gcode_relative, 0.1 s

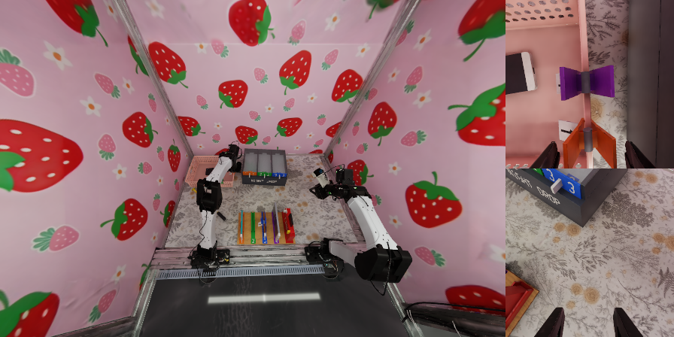R 290 -275 204, 56 33 -76, 50 -86 0, 45. L 508 200 118, 40 2 -92, -7 -100 -5, 58. Camera -119 87 893, 63 -2 -77, -3 -100 0

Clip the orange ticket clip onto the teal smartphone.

T1 G91 G1 X0.0 Y0.0 Z0.0 A0.1 B0.0 C-0.1 S45.9
T2 G91 G1 X-0.2 Y0.2 Z-0.3 A0.0 B0.0 C0.0 S57.9
